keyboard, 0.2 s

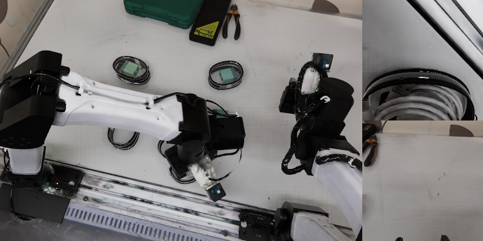R 287 571 371, 14 42 90, 99 0 -15, 28. L 21 662 195, 2 100 -1, -86 1 -52, 56. Camera 698, 0 90 43, 100 0 0

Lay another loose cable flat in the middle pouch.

L> d1 r1 s1 x6
